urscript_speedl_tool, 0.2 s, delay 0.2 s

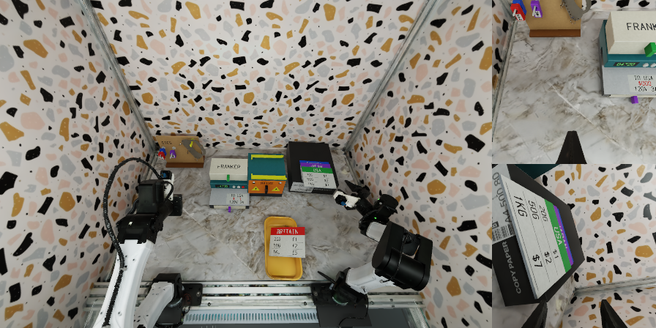R 443 748 484, -34 18 92, 31 -91 29, 50. L -248 657 366, 0 71 71, 100 0 1, 0. Camera 905, 1 78 63, 100 -2 0

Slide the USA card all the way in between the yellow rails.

speedl(in_tool([-0.008, -0.034, 0.005, -0.08, 0.09, -0.36]), a=5) # right
rq_move(120) # right
speedl(in_tool([0.000, 0.000, 0.000, 0.00, 0.00, 0.00]), a=5) # left
rq_move(255) # left
